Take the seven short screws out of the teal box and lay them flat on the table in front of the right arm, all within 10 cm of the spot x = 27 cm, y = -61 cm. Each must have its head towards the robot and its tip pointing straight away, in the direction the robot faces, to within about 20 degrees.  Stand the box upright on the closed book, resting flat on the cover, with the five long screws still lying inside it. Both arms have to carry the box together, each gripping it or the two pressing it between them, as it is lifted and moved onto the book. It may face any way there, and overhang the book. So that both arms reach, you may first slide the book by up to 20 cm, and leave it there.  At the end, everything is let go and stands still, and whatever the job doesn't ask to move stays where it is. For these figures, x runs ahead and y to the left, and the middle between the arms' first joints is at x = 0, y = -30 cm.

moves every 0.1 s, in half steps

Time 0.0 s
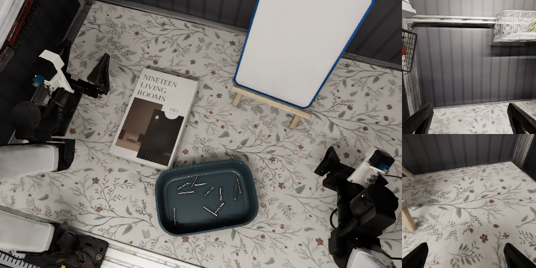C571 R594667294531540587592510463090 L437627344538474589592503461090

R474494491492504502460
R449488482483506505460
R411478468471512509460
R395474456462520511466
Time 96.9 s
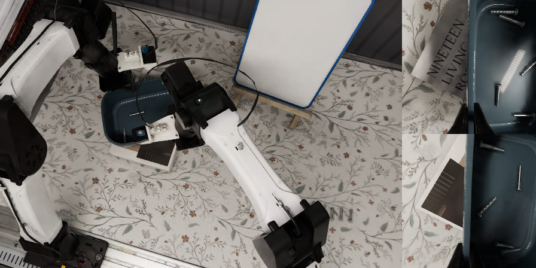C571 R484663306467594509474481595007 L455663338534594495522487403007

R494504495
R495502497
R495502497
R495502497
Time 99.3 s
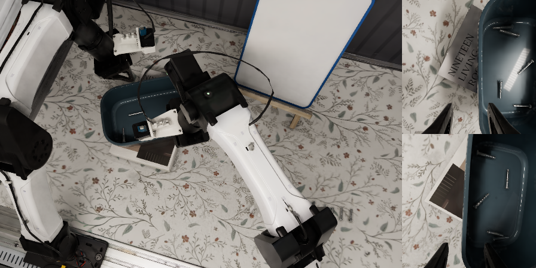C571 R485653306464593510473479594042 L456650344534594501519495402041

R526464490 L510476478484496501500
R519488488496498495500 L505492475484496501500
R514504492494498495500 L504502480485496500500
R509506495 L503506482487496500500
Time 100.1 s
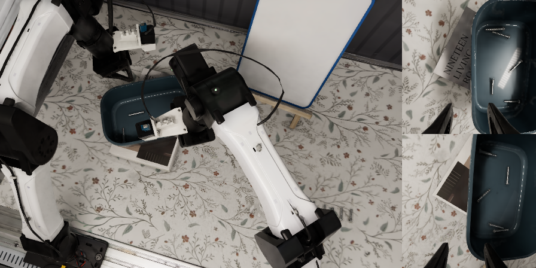C571 R488650304465593508472482594042 L456648342533594497520489403041

L507502494
L505502494
L503502497
hold
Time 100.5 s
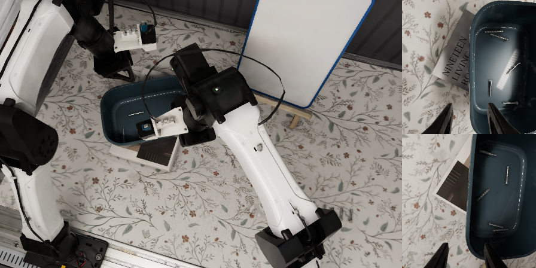C571 R488650304465593508472481594042 L457648341534594496520488403041

hold
hold
hold
hold
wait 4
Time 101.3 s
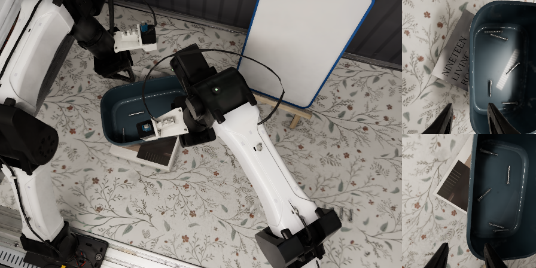C571 R488650304466594508472482594042 L457648341534594496520488403041

hold
hold
hold
hold
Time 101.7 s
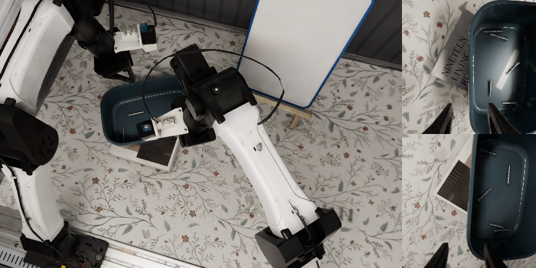C571 R488650304466594508472482594042 L457648341534594495520488403041

hold
hold
hold
hold
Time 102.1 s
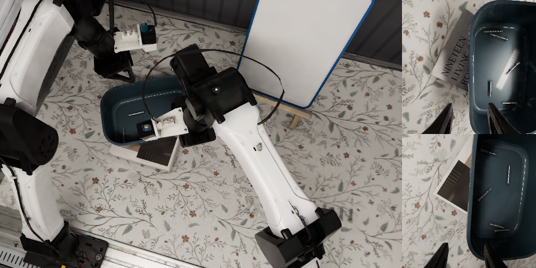C571 R488650304466594508472482594042 L457648341534594495520488403041

hold
hold
hold
hold
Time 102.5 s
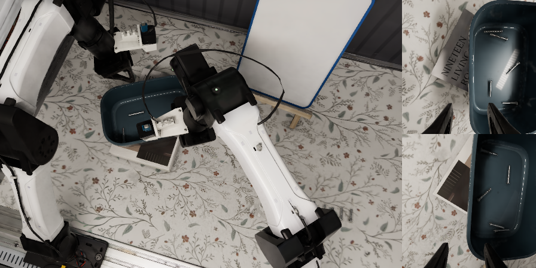C571 R488650304466594508472482594042 L457648341534594495520488403041

done
